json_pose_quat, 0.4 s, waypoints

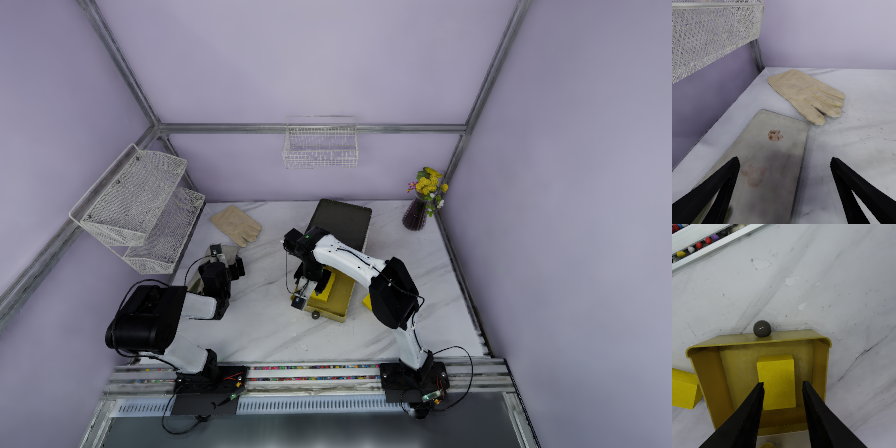R 235 8 114, -13 10 -99, 37 93 4, 39. L 372 344 75, 88 31 -37, 28 -95 -11, 95. Camera -122 -59 891, 63 -2 -77, -2 -100 1
{"right": {"position": [0.235, 0.008, 0.114], "rotation": [0.072, -0.187, -0.979, -0.037], "gripper": 0.039}, "left": {"position": [0.372, 0.344, 0.075], "rotation": [0.127, -0.824, -0.089, -0.545], "gripper": 0.095}}

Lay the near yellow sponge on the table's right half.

{"right": {"position": [0.258, -0.015, 0.106], "rotation": [0.012, -0.177, -0.984, 0.025], "gripper": 0.092}, "left": {"position": [0.372, 0.344, 0.076]}}
